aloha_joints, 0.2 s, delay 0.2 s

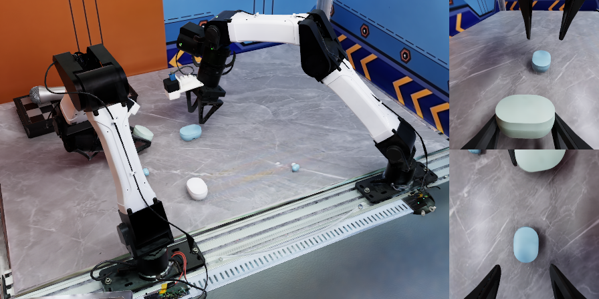R joints 37 141 130 -70 -16 -54, 383 49 73, -3 34 -94, 100 5 -1, 59. L joints 9 120 64 -21 66 78, 388 210 37, 23 -89 -40, -97 -23 -3, 58. Camera -623 446 790, 71 -34 -61, -42 -91 0
[0.150, 2.095, 1.110, -0.375, 1.160, 1.365, 0.63, 0.654, 2.456, 2.277, -1.214, -0.286, -0.941, 0.64]

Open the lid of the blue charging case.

[0.150, 2.095, 1.107, -0.394, 1.159, 1.365, 0.51, 0.659, 2.468, 2.278, -1.209, -0.281, -0.935, 0.65]
